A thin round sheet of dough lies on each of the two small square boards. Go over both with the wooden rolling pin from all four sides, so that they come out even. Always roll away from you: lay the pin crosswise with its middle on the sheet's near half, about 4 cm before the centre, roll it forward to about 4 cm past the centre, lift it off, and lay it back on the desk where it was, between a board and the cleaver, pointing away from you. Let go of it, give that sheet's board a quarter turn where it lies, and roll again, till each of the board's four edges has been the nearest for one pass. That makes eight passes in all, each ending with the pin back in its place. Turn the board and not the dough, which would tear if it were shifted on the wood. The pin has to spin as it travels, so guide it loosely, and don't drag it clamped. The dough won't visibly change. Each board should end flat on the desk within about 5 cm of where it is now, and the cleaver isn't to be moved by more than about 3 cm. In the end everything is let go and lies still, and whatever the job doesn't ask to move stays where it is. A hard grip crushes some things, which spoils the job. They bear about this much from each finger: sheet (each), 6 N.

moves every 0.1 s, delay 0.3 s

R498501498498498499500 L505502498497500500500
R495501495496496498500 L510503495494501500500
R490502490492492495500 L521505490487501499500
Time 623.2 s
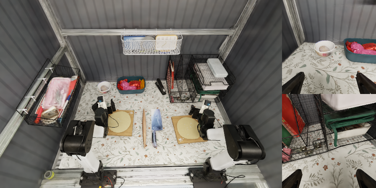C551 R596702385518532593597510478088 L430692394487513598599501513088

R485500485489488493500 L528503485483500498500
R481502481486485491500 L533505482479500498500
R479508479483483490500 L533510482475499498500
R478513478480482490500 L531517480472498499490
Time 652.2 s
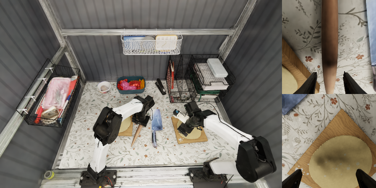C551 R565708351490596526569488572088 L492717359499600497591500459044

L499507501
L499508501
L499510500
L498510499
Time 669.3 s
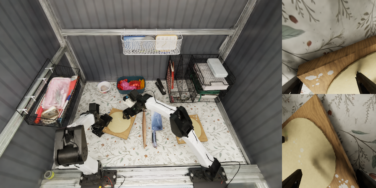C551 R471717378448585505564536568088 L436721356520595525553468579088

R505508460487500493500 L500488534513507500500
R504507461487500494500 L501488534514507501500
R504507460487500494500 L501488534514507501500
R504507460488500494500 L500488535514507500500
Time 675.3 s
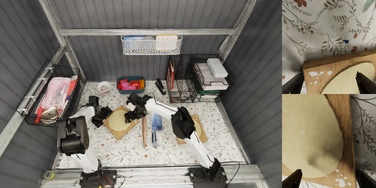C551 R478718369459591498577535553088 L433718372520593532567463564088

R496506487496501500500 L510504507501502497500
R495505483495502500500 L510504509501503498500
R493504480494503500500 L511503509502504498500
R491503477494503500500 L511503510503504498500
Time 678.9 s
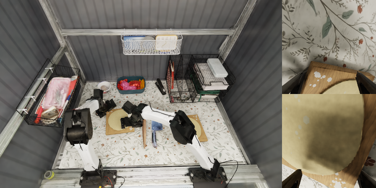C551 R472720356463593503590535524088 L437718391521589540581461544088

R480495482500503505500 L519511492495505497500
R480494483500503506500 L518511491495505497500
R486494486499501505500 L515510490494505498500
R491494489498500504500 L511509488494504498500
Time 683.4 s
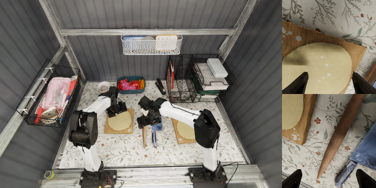C551 R504706351475597502590522538088 L457711379518596522593476527072

R534498500508491497500 L523497489496503504488
R543499498508490496500 L528496488496504505494
R533498499507492497500 L524498490496503504500
R531497501507491498500 L523502489495503505488
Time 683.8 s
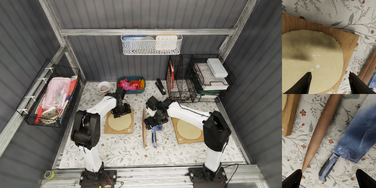C551 R515706351479598506588516545088 L465710375516597518596481521060

R533499500507490497500 L523506487493503506488
R543501498507490496500 L527507485492504507493
R533500498506492497500 L523508487493503505500
R532499499507491497500 L522508486493503506500
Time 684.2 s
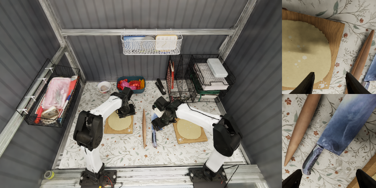C551 R527705351482598510584510553088 L473707371514598516598484515049

R533501499507490496500 L522508486493503506500
R542504498507489495500 L527509485493504507500
R532502498506492496500 L522509486494503506500
R528502499506491497500 L520511486493503506500
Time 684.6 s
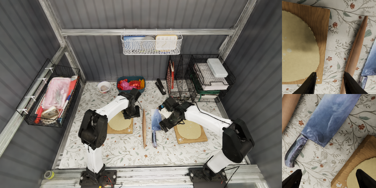C551 R539704351484598514581504559088 L481707367511599511599488509046

R525504499506491497500 L517511487494502506500
R527506498505491497500 L517511490494502506500
R525505498505493497500 L517511488494502506500
R519503499505493498500 L515511489495501506500
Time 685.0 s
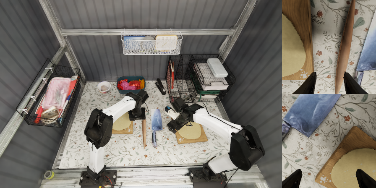C551 R551705351488597519577497564088 L489708364508599507600492503046

R512503498504494499500 L509510492496500505500
R510503498503495500500 L506510493496500505500
R508504498502495500500 L505509495496500504500
R508504498502496500500 L506509495496500504500
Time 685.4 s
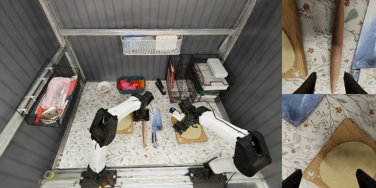C551 R559705351489597523573492568088 L495709361505600503600495499046

R508504497502497500500 L507509494496500504500
R508504497502497500500 L507510494497500504500
R508504497502497500500 L507510494497500504500
R505504498 L505509495497500504500
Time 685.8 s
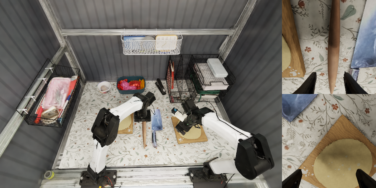C551 R562706352490596525570489570088 L497709360504600502600496498046

R501504497 L503509497497499504500
R499503497 L501508498497499504500
R499503497 L500508498497498504500
R499503497 L500508498497499504500
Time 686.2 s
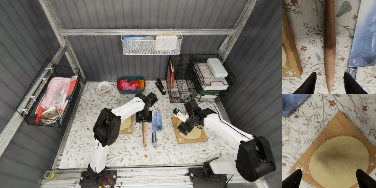C551 R565706352491596526569487571088 L499709359504600502600496496046

R499503497 L500509497498499503500
R499503497 L500508497498499503500
R498501498 L500505497
R498500499 L499503498
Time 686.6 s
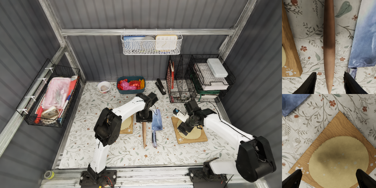C551 R565706351491596526568487572088 L499710360503600501600497497046

R498500500
R498500499
R498501499
hold
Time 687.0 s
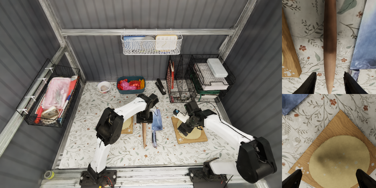C551 R565706351490596527568487572088 L499712359500600499600500498046

hold
hold
hold
hold
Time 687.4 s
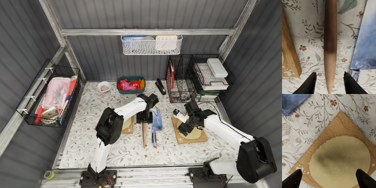C551 R565707351490596527568487572088 L499712359500600499600500498046

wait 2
L500508501
L500515501
L500519501
L499523499
L498523498
L498522498
L498519498
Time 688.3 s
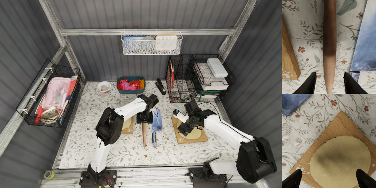C551 R565707351490596526568488572088 L499713359501600500600499498046

L499518499
L499518498
L498519497
L497517496
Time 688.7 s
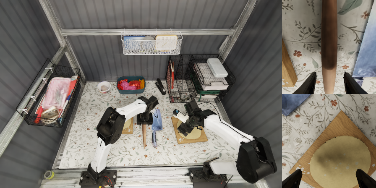C551 R565707351490596526568488572088 L499717359501600500600499498046

L497514496
L497511497
L497510497
L497510496
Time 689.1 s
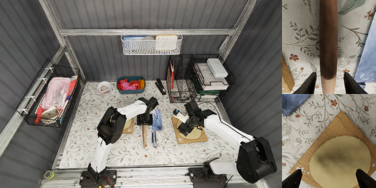C551 R565707351490596526568488572088 L499720359501600500600499498046

L497508496
L498505498
hold
hold
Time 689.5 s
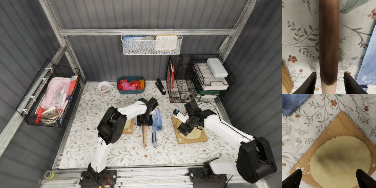C551 R565707351490596526568488572088 L499722359500600500600500498046

hold
L500500500500501500474
L500500500500501500474
L500500500500500500486
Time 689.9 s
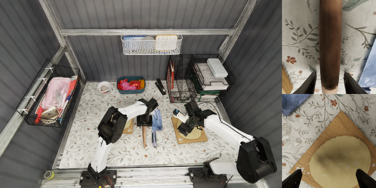C551 R565707351490596526568488572088 L499723358500600499600500498046

L500500500500500500493
L500500499500500500493
L500500499500500500493
L500494500
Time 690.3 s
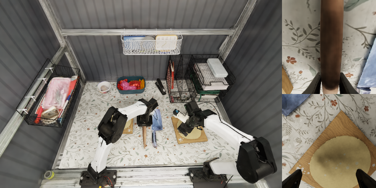C551 R565707351490596526568488572088 L499723358500600499600500497027

L500488500
L497473500500503500490
L494459501501506500490
L488453503503514500490
L481453504504519500490
L474460504505524500490
L472468505506527500490
L471478503506529501490
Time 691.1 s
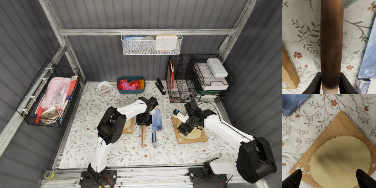C551 R565707351490596526568488572088 L497718358498600497599502490027

L472484502506530501490
L474485504506530501490
L476483508507531500490
L477482510508531499490
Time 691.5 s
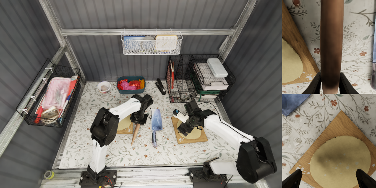C551 R565707351490596526568488572088 L488713358496600499594504466027

L477483509508531499490
L477483508508531499490
L477484509509531499490
L478484509509531499490
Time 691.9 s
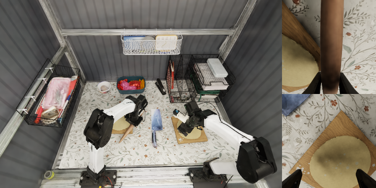C551 R565707351489596526568488572088 L479713358494600500580505441027

L478484510509531500490
L479484510509531500490
L479485510509531500490
L478487509508531499490
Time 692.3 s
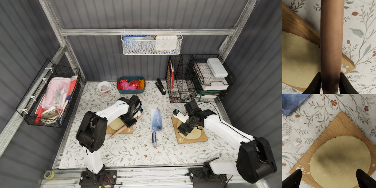C551 R565707351489596526568488572088 L470712359494600504560507421027

L478489510508532499490
L481493510508530499490
L486495509508526499490
L491495510508522498490
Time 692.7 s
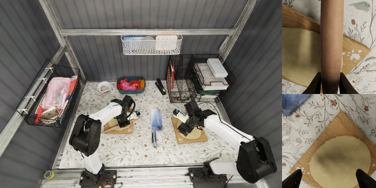C551 R565707351490596526568488572088 L462712360494600508536509407027

L496492510508517497490
L499492511508512497490
L502492510507510496490
L502494509506508496490
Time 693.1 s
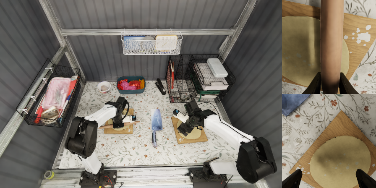C551 R565707351490596526568488572088 L455715360494599510513510401027

L501494508506507496490
L502494507506504496490
L502496507505502496490
L502498507505501497490
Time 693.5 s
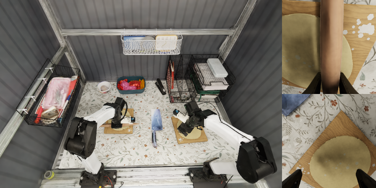C551 R565707351490596526568488572088 L454716361495599512503512401027

L502498507504500497490
L502498507504500497490
L502498507504500497490
L502498507504500497490
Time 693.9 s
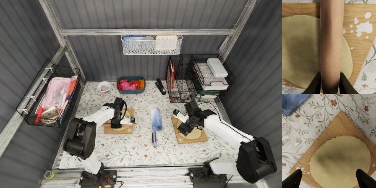C551 R565707351490596526568488572088 L454716361497599513500513401027

L502498507504499497490
L502498507504499497490
L502498507504499497490
L502498507504499497490
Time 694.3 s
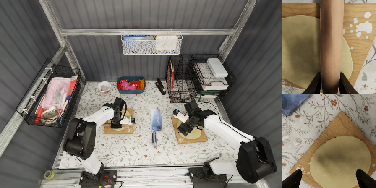C551 R565707351490596526568488572088 L454716361497599513500513401027

L502498507504499497514
L503498507504499497508
L502497506504499497505
L503496505503500497500
L503495506503500498500
L503496506503500498500
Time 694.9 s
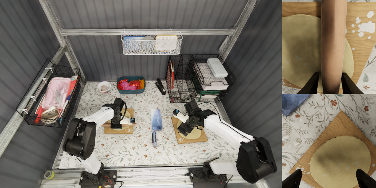C551 R565707351490596526568488572088 L454717361497599514500514401036

L503496506503500498500
L503495513504500498500
L503495519504500498500
L502496528
L501497535
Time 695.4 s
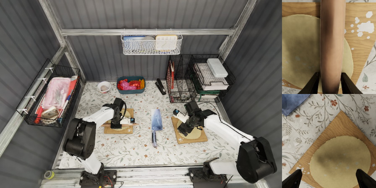C551 R565707351490596526568488572088 L454717362498599514500514401035

L501500526
L501501520497501500500
L501501515496502500500
L501501516495501501500
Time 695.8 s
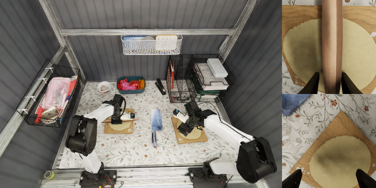C551 R565707351490596526568488572088 L454715371500598520502520402035

L500502510494501501500
L500503506494501501500
L499503503494501501500
L499504502494501501500
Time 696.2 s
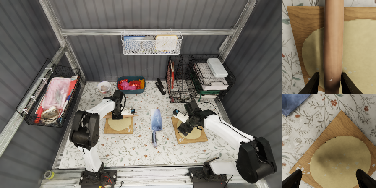C551 R565707351490596526568488572088 L454715379500598522502522403035

L500504502494501501500
L500504502494501501500
L500504499494501501500
L500504499494501501500
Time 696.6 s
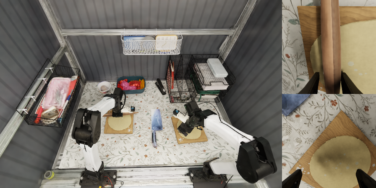C551 R565707351490596526568488572088 L454715383500598522502522402035

L500504499494501501500
L500504498494501501500
L500504496494501501500
L500504493494501501500
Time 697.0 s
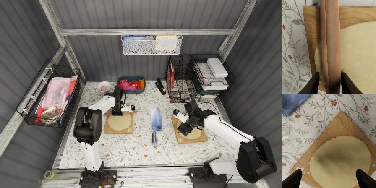C551 R565707351490596526568488572088 L454715385500598522501522402035

L500504493494501501500
L500504493494501501500
L500504493494501501500
L500504493495500500500
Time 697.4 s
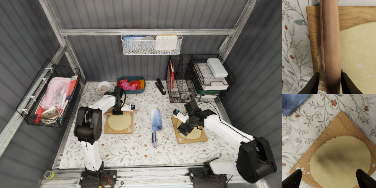C551 R565707351490596526568488572088 L454714386500598522501522402035

L500503494496500500500
L500502496
hold
hold
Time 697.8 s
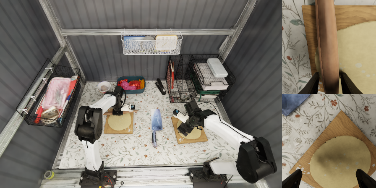C551 R565707351490596526568488572088 L454715385500598518501518402035

hold
hold
L500500500500500500484
L500500500500500500484
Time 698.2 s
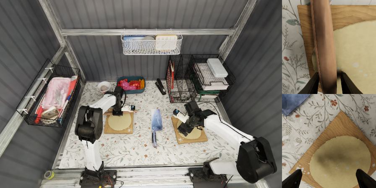C551 R565707351490596526568488572088 L454715385500599517501517401035

L500501498499500500491
L500501498499500500492
L500501498499500500492
L500501498
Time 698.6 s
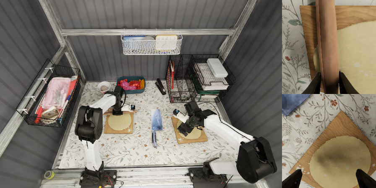C551 R565707351490596526568488572088 L454715385500598518501518402028

L500498498
L500495498
L503487497500497500490
L507479497500494499490
L515476496501486498490
L522474495501480498490
L527480491501475498490
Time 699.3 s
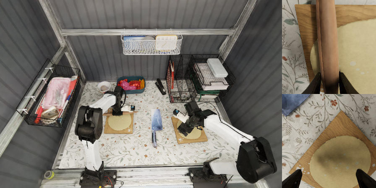C551 R565707351490596526568488572088 L454715383499599514501514401028

L526484489501471498490
L524488489501468498490
L522489490501467499490
L524489492502467499490
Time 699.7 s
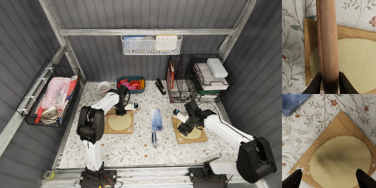C551 R565707351490596526568488572088 L461711380500599511517511402028

L524491493502467499490
L524494492501467499490
L523496491500466499490
L523496491500466499490
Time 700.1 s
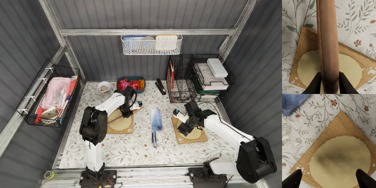C551 R565707351490596526568488572088 L469709375499600508543508410028

L524495491501467499490
L525495491501467499490
L526495491501467498490
L526495491500467498490
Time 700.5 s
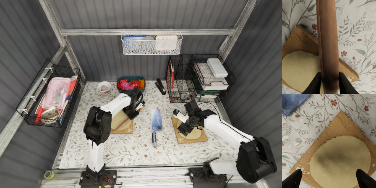C551 R565707351490596526568488572088 L477709370498600505567505426028

L526495490500467498490
L527498490500467498490
L527502489500467498490
L526509489500469498490
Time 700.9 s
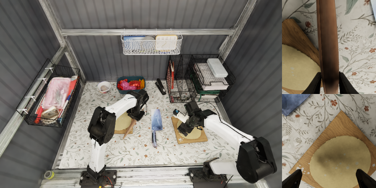C551 R565707351490596526568488572088 L485709366497600502586504449028

L523514491500472498490
L519514495501476498490
L514515498502481498490
L509515499502486499490
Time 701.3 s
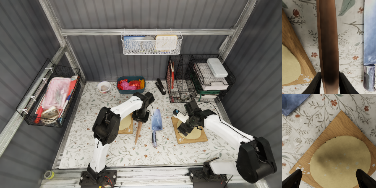C551 R565707351490596526568488572088 L493711361499600499597501474028

L507515500502490500490
L506513500502493500490
L506512500502494500490
L504508500502496500490
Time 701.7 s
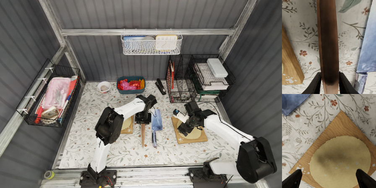C551 R565707351490596526568488572088 L497716359500600498600499491028

L503508501502497500490
L502510500502498501490
L501511500
L501509500
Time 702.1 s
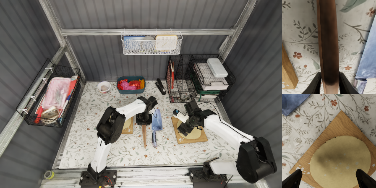C551 R565707351490596526568488572088 L498719359501600497600499496028

L501505501
L501502501503500501490
hold
hold
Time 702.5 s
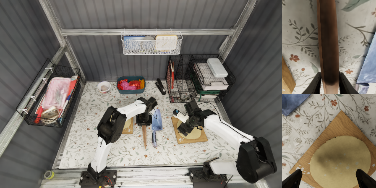C551 R565707351490596526568488572088 L498721359501600497600499497028

hold
hold
hold
hold
